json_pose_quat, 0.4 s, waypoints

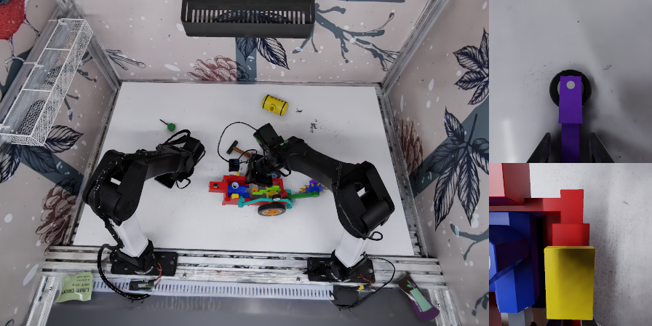R 265 -11 67, -6 54 -84, 99 10 -1, 12. L 304 305 19, 24 66 -71, 94 -33 1, 34. Camera -100 -22 908, 45 3 -89, 4 -100 -1
{"right": {"position": [0.265, -0.011, 0.067], "rotation": [0.212, -0.643, -0.712, -0.187], "gripper": 0.012}, "left": {"position": [0.304, 0.305, 0.019], "rotation": [0.213, -0.755, -0.536, -0.312], "gripper": 0.034}}

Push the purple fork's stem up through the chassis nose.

{"right": {"gripper": 0.000}, "left": {"position": [0.302, 0.300, 0.024], "rotation": [0.217, -0.754, -0.535, -0.314]}}
